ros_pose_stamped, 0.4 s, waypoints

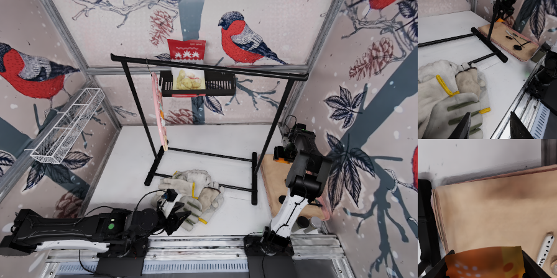R 387 -447 92, 19 3 -98, -16 -99 -6, 71. L 94 37 205, 49 -74 -46, -75 -63 21, 43. Camera -128 -58 873, 65 0 -76, -1 -100 -1
right_pose: {position: {x: 0.3875, y: -0.4475, z: 0.0924}, orientation: {x: -0.992, y: 0.082, z: -0.094, w: 0.025}}
right_gripper: {position: 0.0713}
left_pose: {position: {x: 0.0936, y: 0.0366, z: 0.2045}, orientation: {x: 0.796, y: -0.312, z: 0.423, w: 0.300}}
left_gripper: {position: 0.0430}

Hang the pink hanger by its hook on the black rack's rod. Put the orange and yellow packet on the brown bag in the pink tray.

right_pose: {position: {x: 0.3929, y: -0.4566, z: 0.0293}, orientation: {x: -0.995, y: 0.091, z: -0.036, w: -0.003}}
right_gripper: {position: 0.0694}
left_pose: {position: {x: 0.0940, y: 0.0470, z: 0.1880}, orientation: {x: 0.789, y: -0.386, z: 0.432, w: 0.207}}
left_gripper: {position: 0.0426}
